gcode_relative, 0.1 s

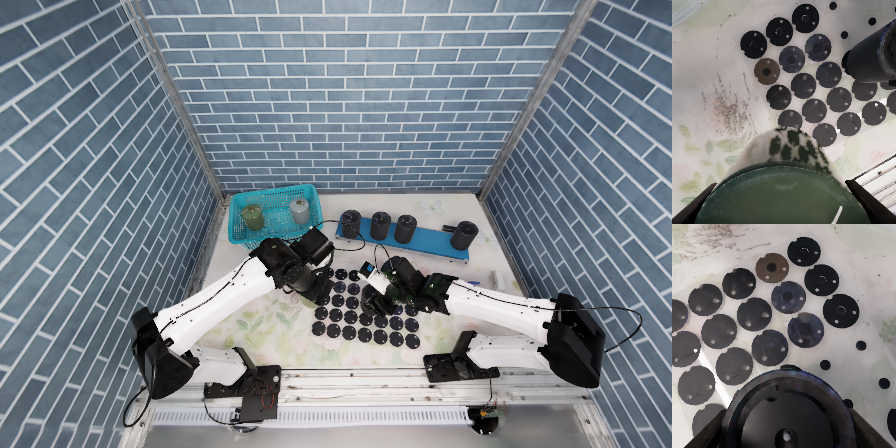R 194 -78 100, 36 46 -81, 79 -61 0, 70. L 185 102 201, 25 -17 -95, -58 -82 0, 78. Camera -154 53 883, 63 -3 -78, -6 -100 -1

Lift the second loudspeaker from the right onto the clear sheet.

T1 G91 G1 X0.3 Y0.1 Z-2.4 A0.0 B0.0 C0.0 S57.8
T2 G91 G1 X0.0 Y0.0 Z0.0 A0.0 B0.0 C0.0 S66.3
